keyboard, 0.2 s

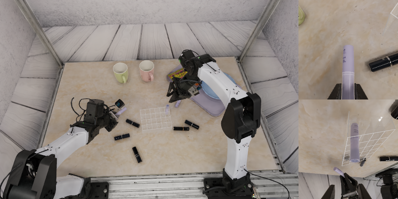R 92 715 453, -53 84 -11, 25 3 -97, 30. L -170 791 402, 34 72 61, 69 25 -68, 16. Camera 873, -1 85 53, 100 1 0

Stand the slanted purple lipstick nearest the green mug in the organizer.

R> d3 f2 w4 i1 q3 l2 L> d10 r12 s2 e6 j6 x15
